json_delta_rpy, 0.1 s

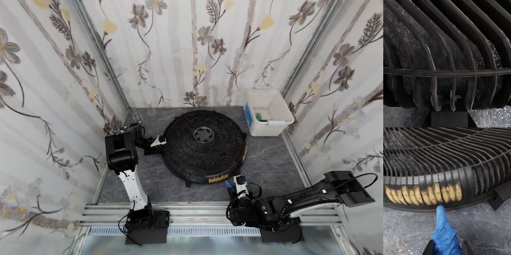R 111 -102 77, 77 29 -56, 25 -96 -14, 27. L 373 296 24, 8 -55 -83, -99 -16 1, 27. Camera -127 88 870, 62 0 -78, -3 -100 -2

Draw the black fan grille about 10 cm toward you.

{"right": {"position": {"x": 0.6, "y": -0.9, "z": 0.3}, "rotation": {"roll": 0.3, "pitch": 0.0, "yaw": 0.2}, "grip": 0.00}, "left": {"position": {"x": 2.0, "y": 0.6, "z": -0.2}, "rotation": {"roll": 0.0, "pitch": 0.2, "yaw": -0.5}, "grip": 0.00}}
